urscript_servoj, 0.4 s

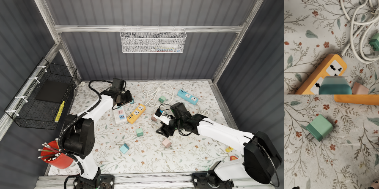R joints 35 81 49 -22 -20 -17, 255 -51 125, 24 60 -76, 87 -48 -11, 66. L joints -17 102 79 -28 11 -35, 440 131 158, 52 -37 -77, 9 -87 48, 26. Camera -114 66 874, 64 -2 -77, -3 -100 0
servoj([0.6118, 1.4177, 0.8636, -0.3792, -0.3449, -0.2912]) # right
rq_move(79) # right
servoj([-0.3039, 1.7801, 1.3734, -0.4851, 0.1989, -0.6183]) # left
rq_move(186) # left

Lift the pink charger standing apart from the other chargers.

servoj([0.7061, 1.3019, 0.7712, -0.4579, -0.1449, -0.1124]) # right
rq_move(78) # right
servoj([-0.2801, 1.9739, 1.6105, -0.6575, -0.0402, -0.5466]) # left
rq_move(255) # left
